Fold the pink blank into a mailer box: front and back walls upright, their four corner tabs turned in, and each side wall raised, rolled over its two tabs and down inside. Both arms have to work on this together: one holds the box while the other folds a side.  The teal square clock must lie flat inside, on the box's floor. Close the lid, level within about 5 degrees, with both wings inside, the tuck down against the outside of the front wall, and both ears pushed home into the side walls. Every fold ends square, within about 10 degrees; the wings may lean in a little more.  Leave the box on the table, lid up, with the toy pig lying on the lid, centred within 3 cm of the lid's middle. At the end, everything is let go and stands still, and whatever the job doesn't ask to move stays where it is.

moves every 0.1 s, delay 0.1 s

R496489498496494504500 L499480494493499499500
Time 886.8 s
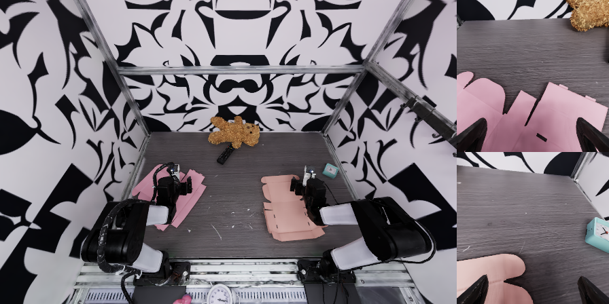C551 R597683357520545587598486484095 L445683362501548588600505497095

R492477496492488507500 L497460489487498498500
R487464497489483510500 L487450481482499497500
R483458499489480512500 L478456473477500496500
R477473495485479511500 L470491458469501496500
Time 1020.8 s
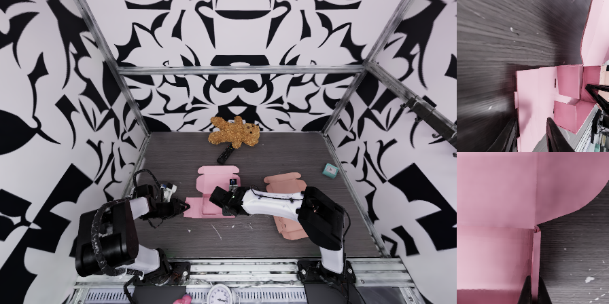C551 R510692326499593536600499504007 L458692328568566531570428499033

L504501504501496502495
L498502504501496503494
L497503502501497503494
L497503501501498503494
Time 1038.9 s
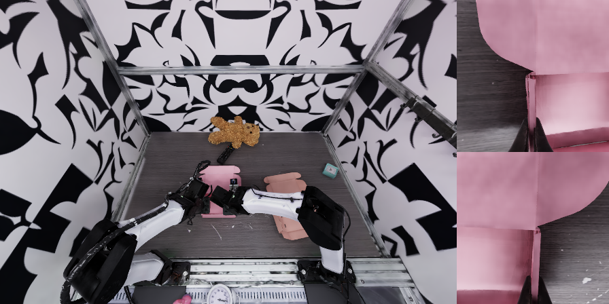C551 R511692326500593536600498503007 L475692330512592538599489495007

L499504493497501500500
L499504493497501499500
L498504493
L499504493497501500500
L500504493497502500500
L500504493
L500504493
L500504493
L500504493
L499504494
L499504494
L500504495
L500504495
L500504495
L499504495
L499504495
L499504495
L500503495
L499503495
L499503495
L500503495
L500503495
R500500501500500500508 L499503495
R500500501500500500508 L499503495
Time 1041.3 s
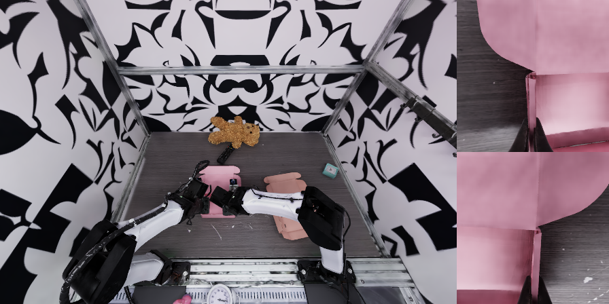C551 R511692326499593536600499504009 L475692330513592538599489494007

R501500500500500500505 L499503495
R503500501 L499503496
R503500501 L499503495
R503500501 L499503496
R503500501500500498512 L499503495
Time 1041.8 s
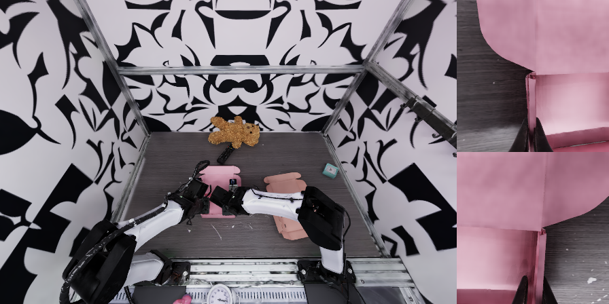C551 R510692326498593536600500504014 L475692330513592537599489494007

R503500501501500498512 L499503495
R505500500500500498506 L499503496
R506500499 L498503497
R506501499 L498503498499498500507
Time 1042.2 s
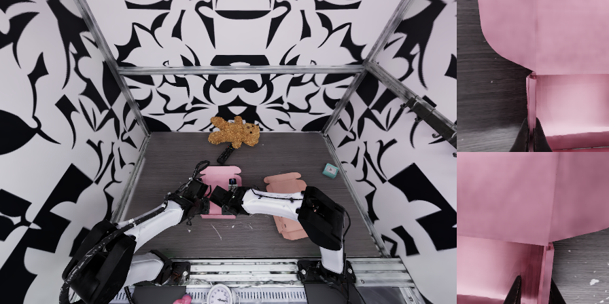C551 R509692326497593536600501504026 L475692329514592537599488493006

R506500499 L498503498
R506500499 L498503497
R505500499 L498503498
R505488495 L498503498
R504476490 L497503499
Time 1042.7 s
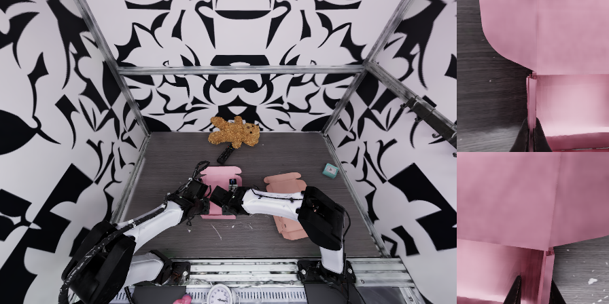C551 R510692326498593536600500504026 L476692329515592536599487492006

R506464487 L497502499
R505453485 L497502499499497502500
R513449493503500504515 L496502500499497502500
R523450500504501506515 L496502500500497502500
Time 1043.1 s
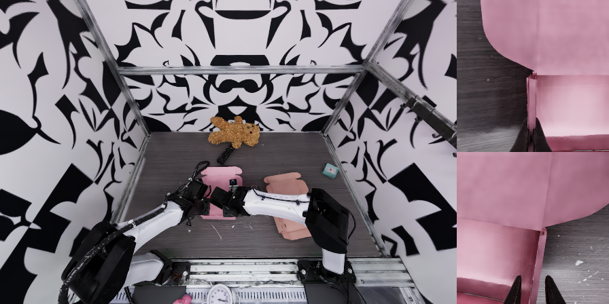C551 R511686323500594535600498506029 L476692329516592536599487492006

R531456504504500506508 L496502500500497502500
R539466507504500504511 L495502501500497502500
R542474510503500503511 L495502501500497502500
R538480509502500503506 L495502500500497502500
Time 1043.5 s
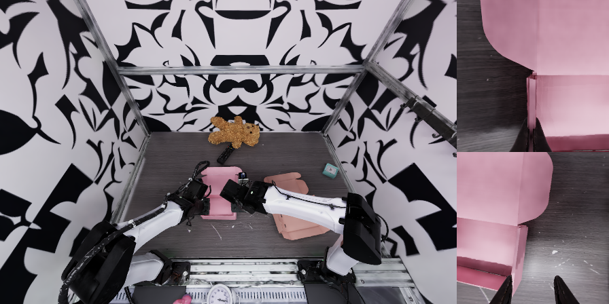C551 R520673324494592539600504506048 L476692329516592536599486492006

R536485512502502502500 L495502501500497502500
R536489513502503501500 L495502501500497502500
R536494514501504499500 L495502501500497502500
R538496515501505499508 L496502501500496504500
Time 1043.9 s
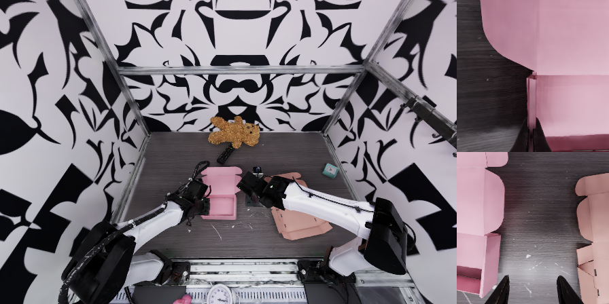C551 R533669328496591541600504501051 L476692329516592536599486491005

R538496516502505499508 L496502501500495506500
R539497516502506499505 L496501502500495508500
R539496517503506499505 L496500503500494509500
R538496519503506500505 L496500504500493509500
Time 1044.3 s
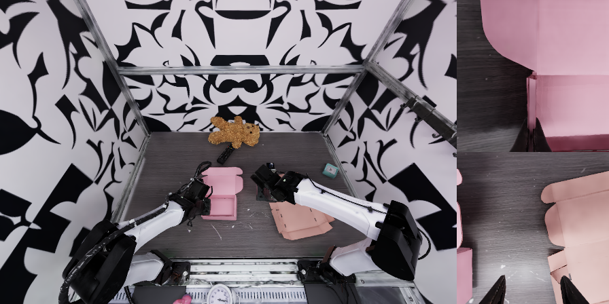C551 R546669333502591541600500494059 L477692328513592536599489491005

R538496519503505499500 L496500504500493509500
R538496519504505499500 L495499505501493509500
R537496519504505499500 L495499506501492509500
R537496519504505499500 L495499506501492510500
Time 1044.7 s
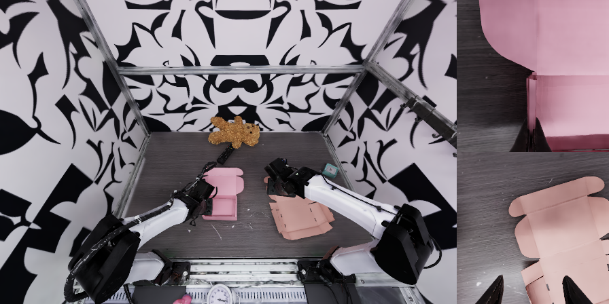C551 R562669339509591541599497484063 L477692328507594535600496493006

R537495521504505499508 L494499506502493508500
R537495521504505499508 L494499506502493506500
R536496520505505499500 L493499506503494504500
R537496520505505499500 L493498507503494504500
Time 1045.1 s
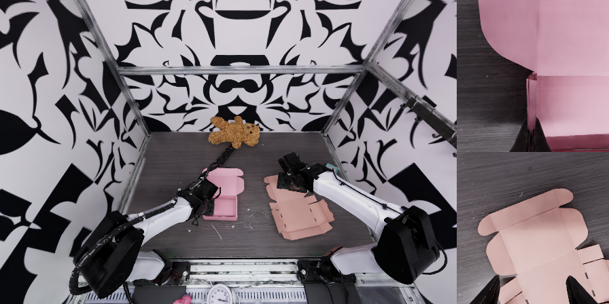C551 R573669344515590541597494477070 L477692328503594534600499494006

R537497520505505499500 L494498507503494504500
R537496522505505499500 L494498507503494504500
R536497522504505499508 L494498507503494503514
R536499523504505499508 L494498507503495503509
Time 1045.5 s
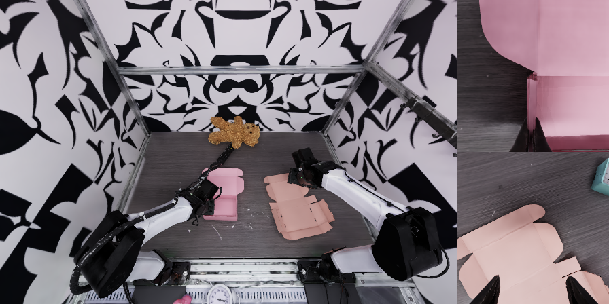C551 R587669349521588542595492469072 L477693327502594533600500495008

R535500524504505499505 L494496510505495503500
R535498527504505499505 L499488519510496501509
R535495529505504499500 L501487521510497500511
R536492531506504499500 L502487520510498500507
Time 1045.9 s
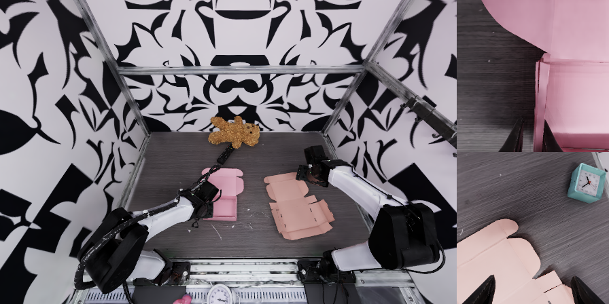C551 R600671352527588539591489461081 L475696325498596528600503498022

R536491532507505499500 L503488517509499499500
R537492532507505499500 L504489514507499498500
R536492532507505499500 L504492510505500498500
R538492531507505498508 L503486503503500498500
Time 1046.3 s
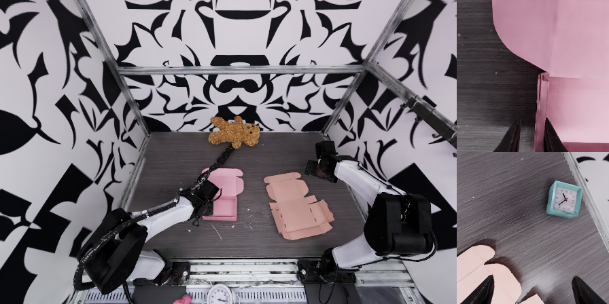C551 R615672359533587537587486453082 L476693329497594535600503499025

R539492532507505498508 L501482497
R539491532508505498505 L499478491
R540492532507506498505 L496479487497501500500
R541492531507506497500 L493482483495502501500
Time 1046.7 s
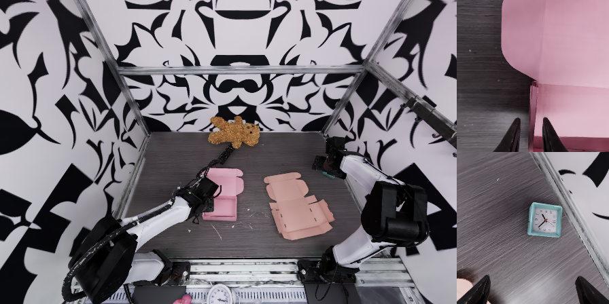C551 R627673364538585536583485447092 L477685330501592540600499500025

R541491531507506497500 L491485482494502501500
R528491524507504497500 L480485484495505494495
R516491517506502498500 L471485487496509487495
R506490513506500499500 L465488489497512482492
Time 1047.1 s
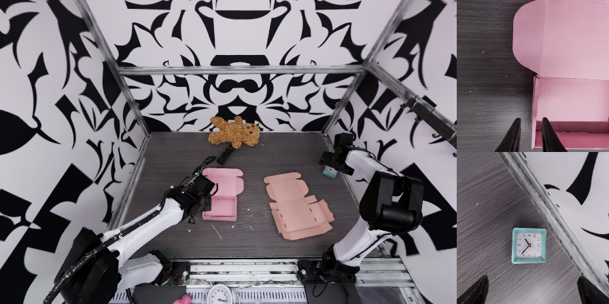C551 R636673369541584535580485443094 L474678329505591542600495500023

R504490512505500499500 L472496485496516483492
R504490512505500499500 L485503482494519485492
R504490512505500499500 L499508482494518488494
R503492511505500499500 L503507483495517489494
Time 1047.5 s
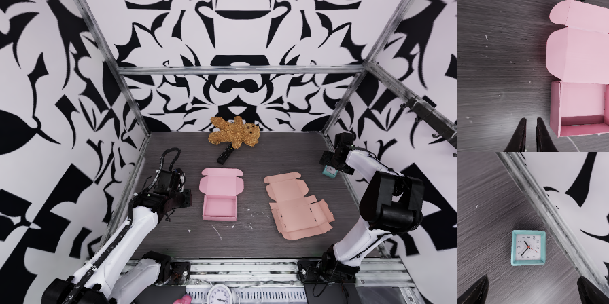C551 R637672370541584536581485443094 L460671331519588545598481497012

R502496507503500500500 L503506485496515489495
R501500503 L499504487496512489495
L501503488496511489500
L504503488497511490500
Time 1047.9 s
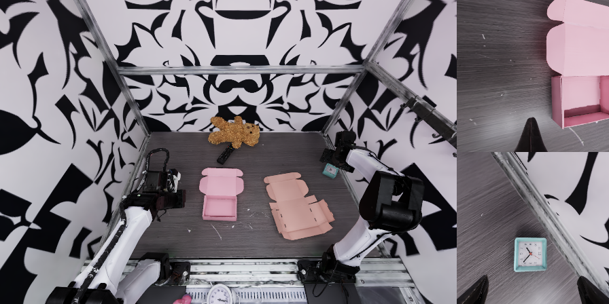C551 R637671372542582539580486442094 L457671329528586542596474490000

L505501490497510490500
L505500492498510490500
L504499493498509490500
L506498494498508491500
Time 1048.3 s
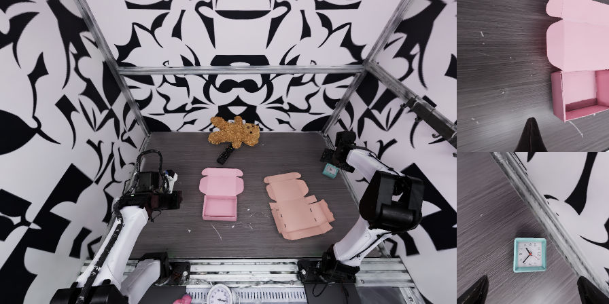C551 R637671372542582539580486442094 L455671328534585541594469487000

L508498495498507492500
L510499495498507493500
L510500495498506494500
L509500495498505494500
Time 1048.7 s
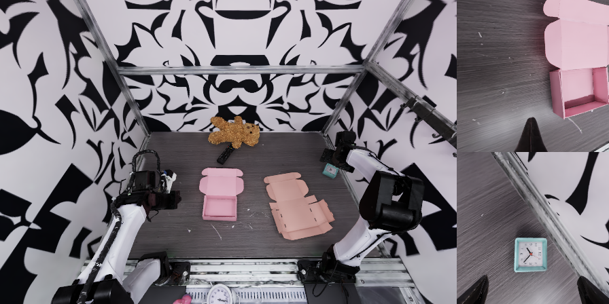C551 R637671372542582539581486442094 L454670328537584540593467484000

L509500495498504494500
L507500496498503495500
L506500497499502496500
L503500498
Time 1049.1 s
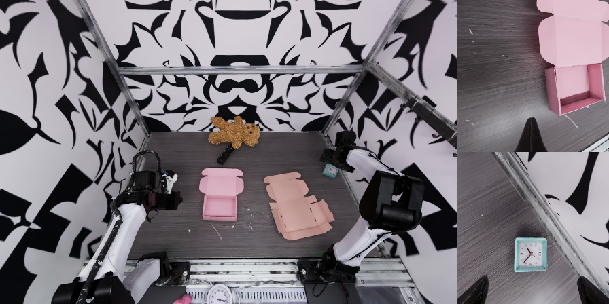C551 R637671372542582539581487442094 L456670327542583537591462482000

hold
hold
hold
hold
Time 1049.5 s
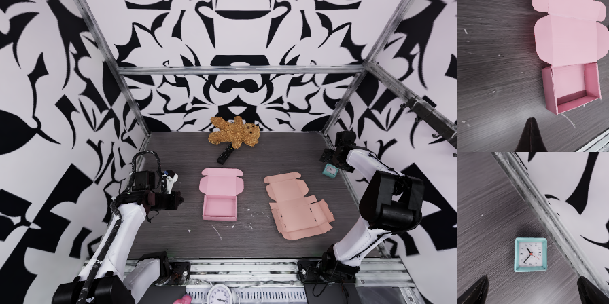C551 R637671372542582539581487442094 L457670327543582537590461481000

R504514502500500502495
R507529504500500504495
R508534505500500505495
R506541504499499505494
R504543503499499505495
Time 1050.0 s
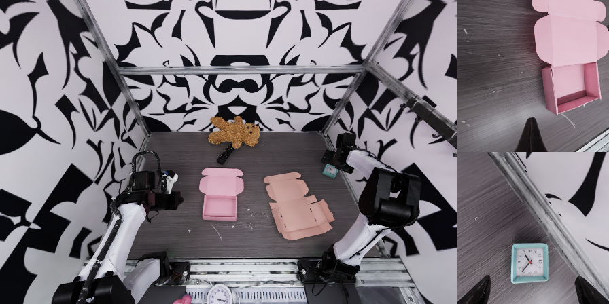C551 R640677374540583539580489441088 L457670327543582537590461481000

R502540503500498503500
R501537501
R500533501
R500530502
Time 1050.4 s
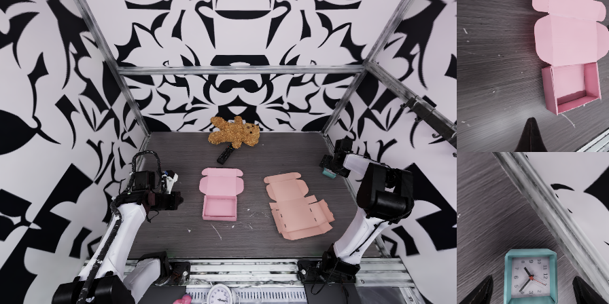C551 R642688375537585539580492441084 L457670327543582537590461481000

R500522501
R499516497
R498510496499499501495
R498508495499499501495
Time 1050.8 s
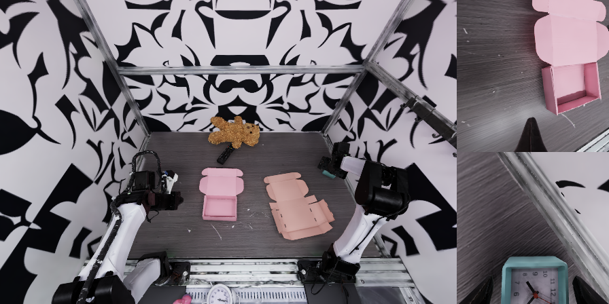C551 R642692376537584540581493441083 L457670327543582537590461481000

R497509494498499501492
R497509494498499500492
R497508494498499500494
R498505496
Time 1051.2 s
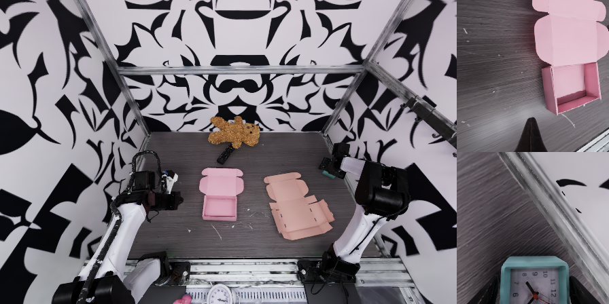C551 R642693376536584540581493442073 L457670327543582537590461481000

R499502499
hold
hold
R499500500500500500495
R499500500500500500495
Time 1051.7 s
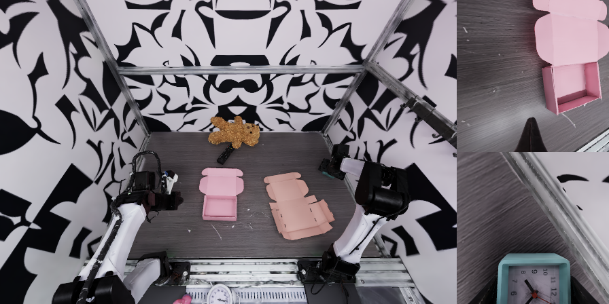C551 R642694375536585539581492442070 L456670327543582537590461481000

R499500500500500500492
R499501500500500500492
R499501500500500500493
R500500499
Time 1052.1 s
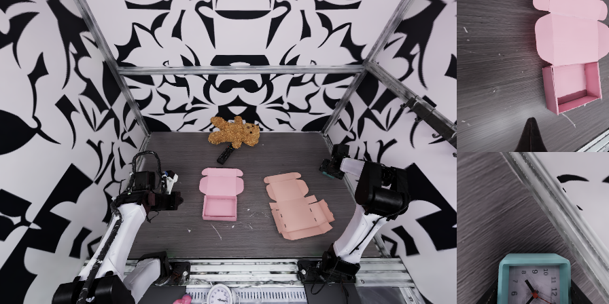C551 R642694375536584539581492442063 L456670327543582537590461481000

hold
hold
R499501499499500500506
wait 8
R497479498
R494457496
R492437494
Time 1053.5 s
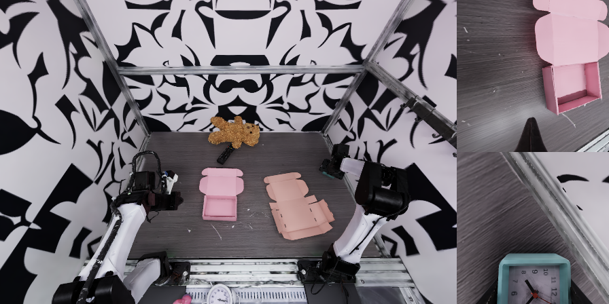C551 R641694374535586537581491442063 L456670327543582537590461481000

R490418497
R494427503506501498500
R487435499506501498500
R480448491503501499500
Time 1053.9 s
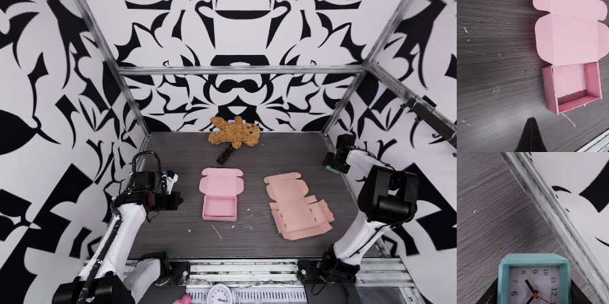C551 R639676374535586538582491443063 L456670327543582537590461481000

R468459487502499500500
R462462488504497500500
R465466489506497500500
R465477484505498500500
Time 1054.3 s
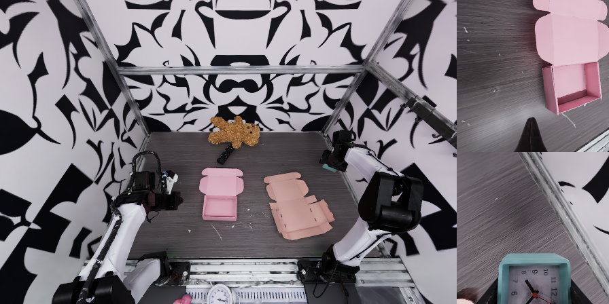C551 R629670370533587537584491447063 L456670327543582537590461481000

R465486482504498500500
R463489482504498500500
R461487484504498500500
R462484486505498500500
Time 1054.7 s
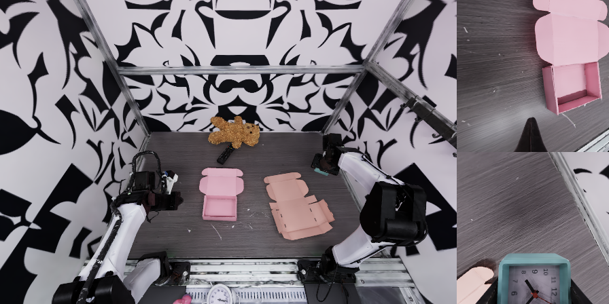C551 R616670364529588538588491453063 L456670327543582537590461481000

R463484486506498500500
R464487484505499501500
R464488483505499501500
R464488484505499501500
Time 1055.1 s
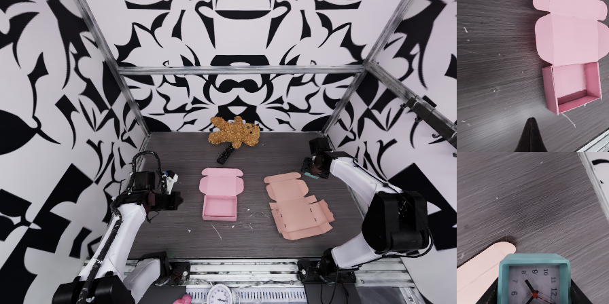C551 R601670359526588540591492459063 L456670327543582537590461481000

R464489484505499501500
R464489484505499501500
R465489484505500501500
R465489483504500501500
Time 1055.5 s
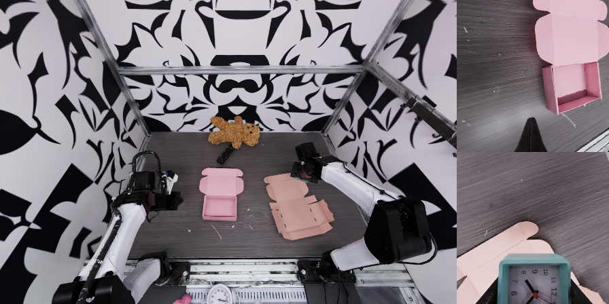C551 R589670355523588542593493464063 L456670327543582537590461481000

R464489483504500501500
R466490483504500501500
R466491483504500501500
R466491483504500501500
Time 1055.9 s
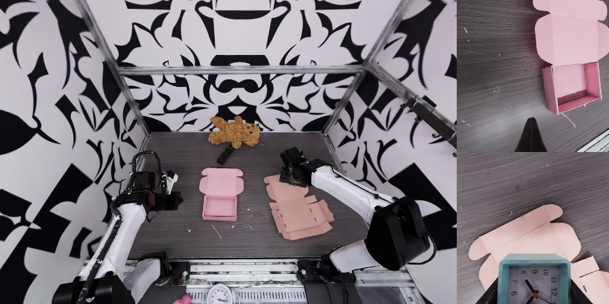C551 R575670350520588543595493470063 L456670327543582537590461481000

R467491483504500501500
R466492484504500501500
R466492485504500501500
R465492487504500501500
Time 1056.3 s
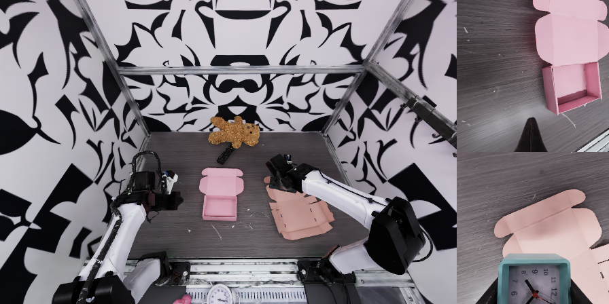C551 R562670343517588545597494476063 L456670327543582537590461481000

R463492489503500501500
R462491490504500502500
R462490491504500502500
R463491490504500502500
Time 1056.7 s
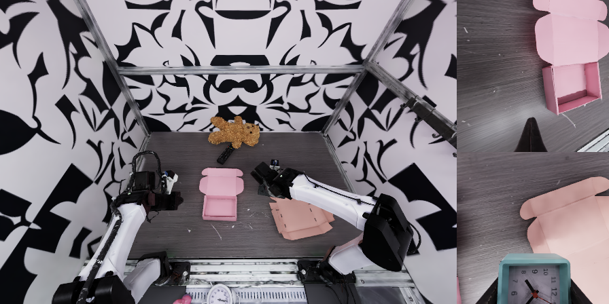C551 R549671338514588545598495481063 L456670327543582537590461481000

R462491490504500502500
R462492490503499502500
R462492489503499502500
R461492489503499502500
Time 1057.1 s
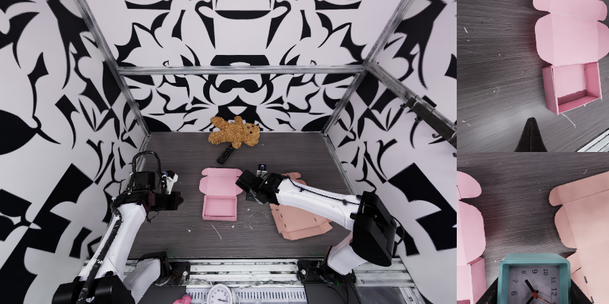C551 R536672333510588546599496486063 L456670327543582537590461481000

R462492489503499501500
R461492488503499501500
R462492489503499501500
R466492489503499501500
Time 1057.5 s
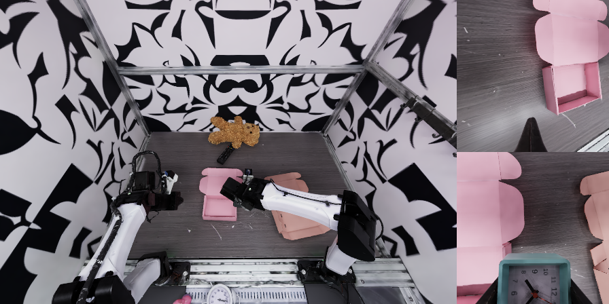C551 R522673328506589546600497492063 L456670327543582537590461481000

R477491494504500501500
R482491495504501501500
R484491497503501500500
R482491498503500501500
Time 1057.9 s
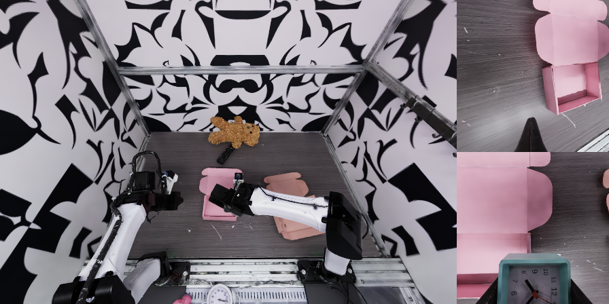C551 R513673324504588546600498495063 L456670327543582537590461481000

R484491498503500501500
R488492498503500500500
R490491499503501500500
R490491499503501500500
